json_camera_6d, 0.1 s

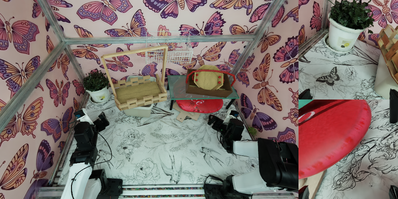R 425 126 837, 8 -40 91, 89 44 11, 90. L -289 96 716, -19 -53 83, 90 -42 -6, 91. Camera 800, -1 -63 -77
{"right": {"position": [0.425, 0.126, 0.837], "rotation": [0.451, -0.802, -0.393, 0.889, 0.444, 0.114], "gripper": 0.090}, "left": {"position": [-0.289, 0.096, 0.716], "rotation": [-0.383, -0.737, -0.557, 0.904, -0.424, -0.059], "gripper": 0.091}}

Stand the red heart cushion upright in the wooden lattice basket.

{"right": {"position": [0.427, 0.109, 0.834], "rotation": [0.648, -0.665, -0.371, 0.761, 0.585, 0.281], "gripper": 0.090}, "left": {"position": [-0.268, 0.098, 0.712], "rotation": [-0.302, -0.782, -0.545, 0.952, -0.271, -0.139], "gripper": 0.091}}
